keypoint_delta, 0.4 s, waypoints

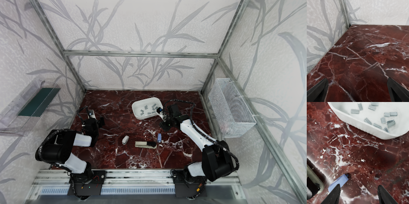R 92 776 439, -34 85 40, 71 -5 70, 57. L -423 815 494, -39 36 85, 92 14 36, 93. Camera 901, 2 78 63, 100 -3 0

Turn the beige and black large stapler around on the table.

R408486484585531400528538427 L500500500
